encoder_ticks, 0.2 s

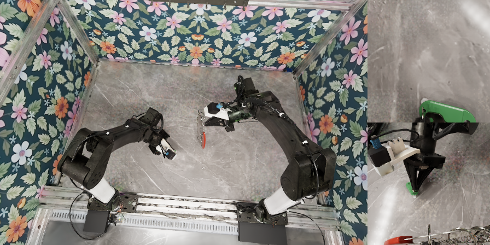R joints 19 102 84 -59 -53 -74, 304 -61 200, -15 80 -58, 98 17 -2, 1. L joints -23 101 49 -27 38 105, 240 88 32, -13 -62 -78, -75 58 -33, 2. Camera -2 16 884, 41 2 -91, 7 -100 0
2261,3210,3006,1382,1439,1208,1,1787,3199,2609,1743,2480,3244,2

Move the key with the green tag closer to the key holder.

2261,3210,3006,1382,1439,1208,0,1783,3213,2608,1748,2493,3243,0
